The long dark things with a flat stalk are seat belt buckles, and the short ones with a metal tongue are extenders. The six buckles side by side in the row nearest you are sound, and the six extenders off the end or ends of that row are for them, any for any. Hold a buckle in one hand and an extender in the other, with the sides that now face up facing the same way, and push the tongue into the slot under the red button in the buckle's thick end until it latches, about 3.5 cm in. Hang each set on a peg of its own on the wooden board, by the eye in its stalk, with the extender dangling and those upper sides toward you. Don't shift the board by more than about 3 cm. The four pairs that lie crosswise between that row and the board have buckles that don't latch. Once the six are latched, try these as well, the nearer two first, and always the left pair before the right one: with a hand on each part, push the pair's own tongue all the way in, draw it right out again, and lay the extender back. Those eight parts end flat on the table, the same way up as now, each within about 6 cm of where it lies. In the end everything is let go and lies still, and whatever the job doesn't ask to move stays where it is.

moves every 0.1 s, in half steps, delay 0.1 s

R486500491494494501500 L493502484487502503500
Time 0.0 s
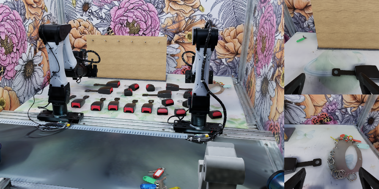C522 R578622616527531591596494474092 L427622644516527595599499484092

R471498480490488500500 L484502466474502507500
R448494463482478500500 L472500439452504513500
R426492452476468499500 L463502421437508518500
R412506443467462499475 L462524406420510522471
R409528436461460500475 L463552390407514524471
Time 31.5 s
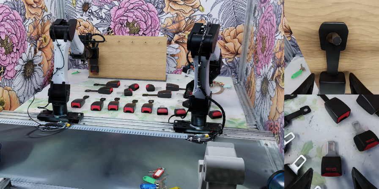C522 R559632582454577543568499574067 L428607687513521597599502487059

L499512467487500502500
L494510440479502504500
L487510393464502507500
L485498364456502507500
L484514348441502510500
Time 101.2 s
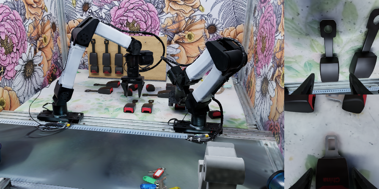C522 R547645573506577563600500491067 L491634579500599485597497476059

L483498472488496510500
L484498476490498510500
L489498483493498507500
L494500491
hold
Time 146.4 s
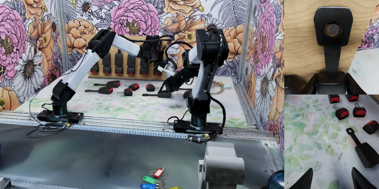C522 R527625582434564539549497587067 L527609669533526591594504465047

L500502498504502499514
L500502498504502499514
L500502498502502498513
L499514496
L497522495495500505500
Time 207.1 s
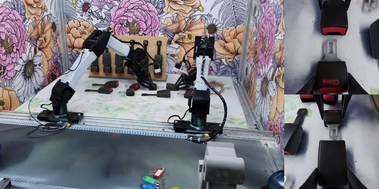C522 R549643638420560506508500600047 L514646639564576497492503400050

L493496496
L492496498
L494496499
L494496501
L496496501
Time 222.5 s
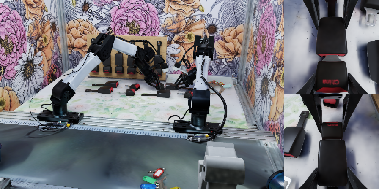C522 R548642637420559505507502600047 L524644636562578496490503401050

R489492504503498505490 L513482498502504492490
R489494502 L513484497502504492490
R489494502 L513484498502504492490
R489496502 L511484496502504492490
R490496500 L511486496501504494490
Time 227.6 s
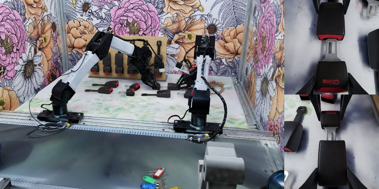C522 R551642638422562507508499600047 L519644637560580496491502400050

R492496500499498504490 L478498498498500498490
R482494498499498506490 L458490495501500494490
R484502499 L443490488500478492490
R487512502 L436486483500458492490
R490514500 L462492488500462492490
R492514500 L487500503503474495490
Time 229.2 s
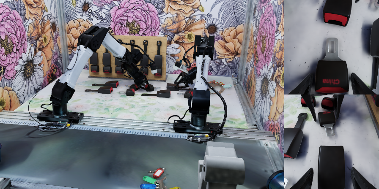C522 R548641638419558508508498600065 L509647635563577508511501401065

R517420485497498495500 L485396493
R530382475 L473352490
R543382460499500494500 L460352484
R553386450501500494500 L449376479
R546420456501500494500 L455434483
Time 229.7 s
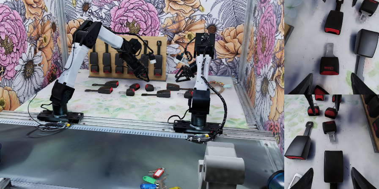C522 R550628636418557506508500600065 L507629633564576510511503401065

R531456470499498494500 L467482483495504505500
R514482480497496493500 L481508482493506507500
R507486487499496494500 L487512483493506505500
R508486491501496494500 L491508486495504503500
R507488493501496494500 L492506488496504501500
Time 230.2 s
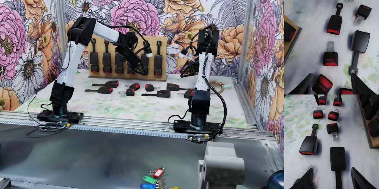C522 R554622633418557507509501600065 L503623633563577511512504401065

R507488493501498494500 L494502491
R505492495 L497496495
R503494496 L498494498
R502494498 L498494500
R500494498 L500494500
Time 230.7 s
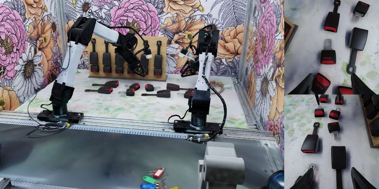C522 R555621632420559506507500600065 L502624631563577508510502401065

R500496500 L500494500
L500494500
L500496500
L500496502
L502496502
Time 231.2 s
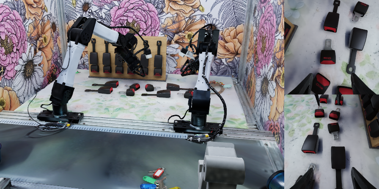C522 R555620632420560506507499600065 L502624631563577508510502401065

L502496502
hold
hold
L502496502
hold
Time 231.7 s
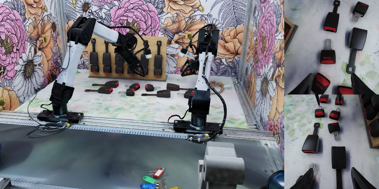C522 R555620632420560506507500600065 L502624631563577508510502401065

hold
hold
hold
hold
hold
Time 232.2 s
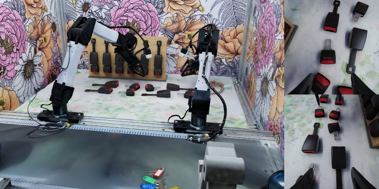C522 R555620632420560506507500600065 L502624631563577508510502401065

hold
hold
hold
hold
hold
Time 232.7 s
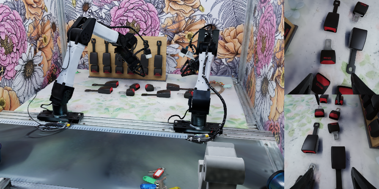C522 R555620632420560506507499600065 L502624631563577508510502401065

done
